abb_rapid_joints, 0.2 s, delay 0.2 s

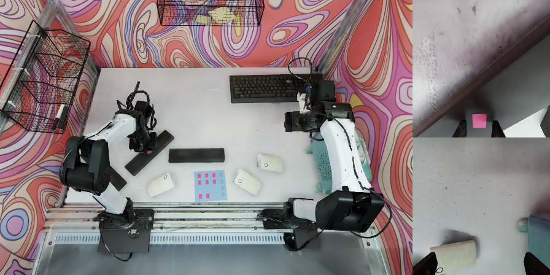R joints -4 75 73 -65 -1 -4, 293 -321 208, 40 0 -92, 0 -100 0, 80. L joints -12 95 59 -54 -1 -16, 270 249 46, -1 0 -100, 9 -100 0, 22. Camera -142 -2 945, 46 1 -89, 0 -100 -1
T_ROB_R: MoveAbsJ [-3.6,74.6,72.9,-64.8,-1.5,-4.2], vmax, fine, tool0;
T_ROB_R: g_MoveTo 80.2;
T_ROB_L: MoveAbsJ [-12.0,95.3,58.8,-53.7,-0.5,-15.5], vmax, fine, tool0;
T_ROB_L: g_MoveTo 21.5;

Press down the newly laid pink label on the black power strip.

T_ROB_R: g_MoveTo 80.1;
T_ROB_L: MoveAbsJ [-12.0,94.6,59.3,-54.6,-0.5,-15.5], vmax, fine, tool0;
T_ROB_L: g_MoveTo 20.6;
